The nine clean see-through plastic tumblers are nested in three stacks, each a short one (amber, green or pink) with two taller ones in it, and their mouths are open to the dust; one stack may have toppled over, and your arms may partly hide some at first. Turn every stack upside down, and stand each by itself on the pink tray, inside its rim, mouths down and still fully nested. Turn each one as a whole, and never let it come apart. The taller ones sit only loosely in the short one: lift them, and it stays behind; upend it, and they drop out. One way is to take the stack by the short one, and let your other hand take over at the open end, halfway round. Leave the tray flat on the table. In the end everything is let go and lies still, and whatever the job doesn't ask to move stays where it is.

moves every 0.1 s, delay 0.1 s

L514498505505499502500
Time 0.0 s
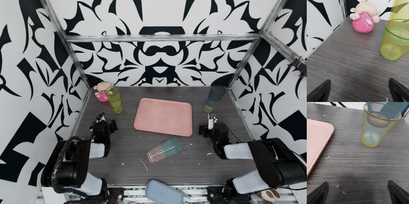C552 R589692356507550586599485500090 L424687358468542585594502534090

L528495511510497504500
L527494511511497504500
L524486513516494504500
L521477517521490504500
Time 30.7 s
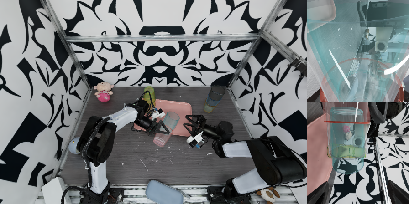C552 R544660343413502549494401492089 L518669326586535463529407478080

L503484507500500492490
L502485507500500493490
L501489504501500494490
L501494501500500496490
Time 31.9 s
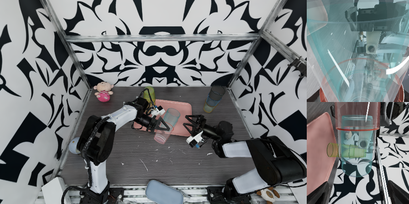C552 R544660344413502549494401492089 L519664329589528463521405479080

L499502499
L499502498
L499502498
L499502498
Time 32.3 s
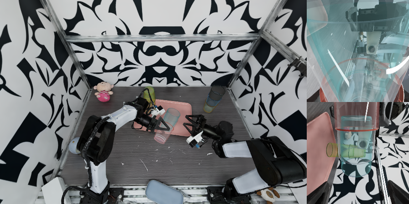C552 R544660344413501549494401491089 L519664329589528464521405478080

L499502498
L500502499
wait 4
R490502507498499501500
R480504514497499502500
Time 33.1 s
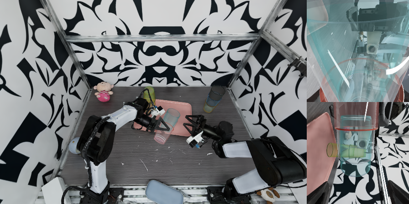C552 R544660343413501549494401492089 L519665329589528463521405479080

R473505520496499502500
R474503525496501503500
R483499521498502503500
R486499519498502502500
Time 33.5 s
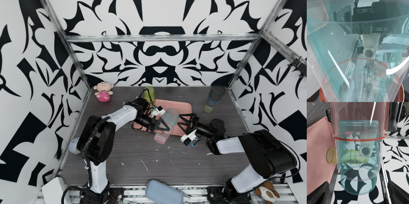C552 R535662347411503546494400494089 L519665329589528463521405479080

R488499517499502502500
R488498516
R489500514498502502500
R491501513498502501500
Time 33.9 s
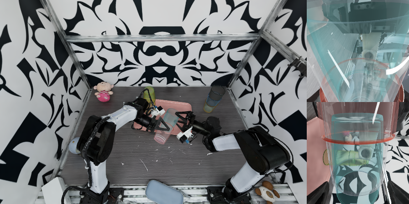C552 R531662350412502547495400494089 L519665329589528463521405479080

R492501512498502501500
R492502512498502501500
R492503512497501501500
R492504512497501501500
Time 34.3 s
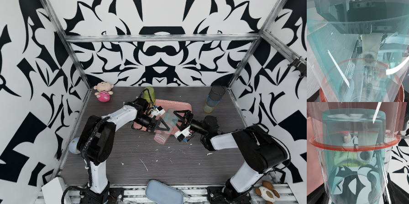C552 R529661351412501547495400493089 L519665329589528463521405479080

R494503511497501501500
R496503509497501501500
R497503508497501501500
R498503508497501501500
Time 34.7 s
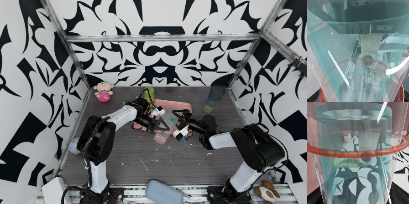C552 R527661352412501547495400493089 L519665329589528463521405479080

R498503507
R499502506
R499502503
hold
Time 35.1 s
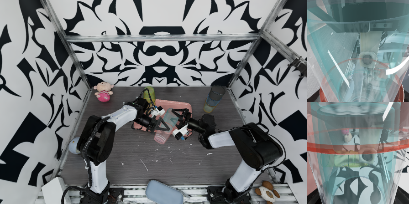C552 R527662354412502548496400495089 L519665329589528463521405479080

hold
hold
hold
hold
R500499500501500500460
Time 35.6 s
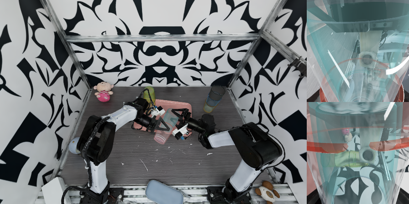C552 R527662354412502548496400496089 L519665329589528463522405479080

R500499500501500500460
R500499500500500500460
R500499500501500500460
R500499500501500500460
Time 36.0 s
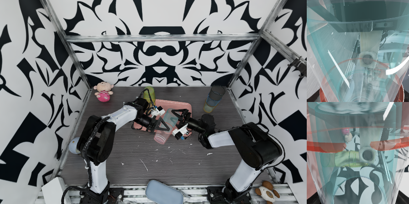C552 R527662354412502548496400496078 L519665329589528464522405479080

hold
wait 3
L500499500501500500514
L500499500501500500511
L500499500501500500510
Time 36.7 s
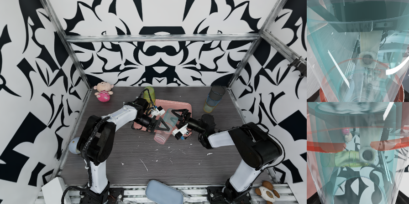C552 R527663354412502548496400497078 L519665329589528464522405479085

R500497499
R500496499
R500496499
R500499499497500503490 L490497503
R500503500494500504490 L481494506
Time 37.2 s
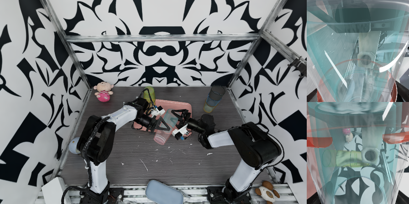C552 R527663354412503548495400497078 L519665329589528464522405479089

R500509499488500508490 L470490512
R500515499483500510490 L462488516
R500512498486500509490 L471492509
R505506499487503510490 L472490501499501501500
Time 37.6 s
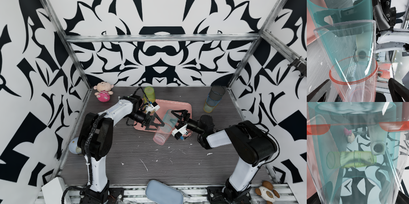C552 R527667355413504548500400507078 L510661335590528466521405476089

R510499500488506511490 L471486498501500501500
R514497504487510514490 L470483500506498501500
R516497509485514515490 L468484502509495502500
R516496513485517517490 L472485499512495504500
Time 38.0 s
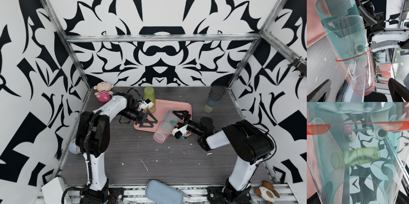C552 R528668355415503553509402519078 L502658337591528470520406473089

R515494516485519518490 L476484495515495504500
R513495517486520519490 L480487496517494505500
R513495518487521519490 L481493498517493505500
R514496518487522520490 L483497501516492506500
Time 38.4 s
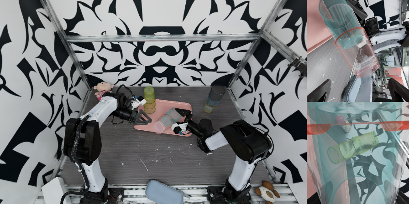C552 R531669360425501567526408530078 L495652336593532480522411461089

R515495519488523521490 L483498504517492506500
R516493520490523522490 L484498505517491507500
R516491521492523522490 L484498506517491507500
R516488523494523523490 L484497507518490506500
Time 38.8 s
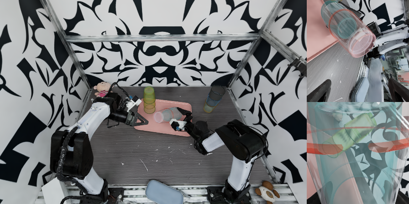C552 R533672364441504580544418536078 L491651334593536492527419449089

R515484523495524524490 L484497508518490506500
R515484522496524524490 L484498508518490506500
R516487521496524524490 L484497509519489506500
R516492521495523524490 L484496510519489506500
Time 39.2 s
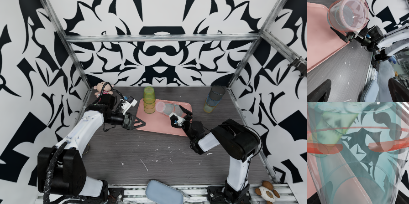C552 R536672369459502591564430531078 L487649334592539506534429438089

R517497520494523524490 L484495511519489506500
R517498519495523523490 L484494512519489506500
R517498518495523523490 L483495512519489505500
R516499517496523524490 L483495512520488505500
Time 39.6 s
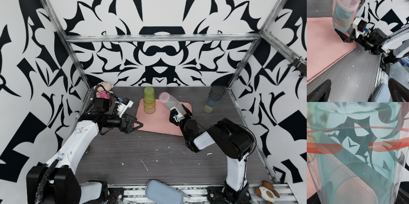C552 R539673375479503598581445520078 L484648334590540519541442430089

R516500516496523524490 L483494512520488505500
R516502515497523524490 L483492513521488505500
R517504515497523523490 L482490514521488505500
R517506514498524523490 L482490514521487504500
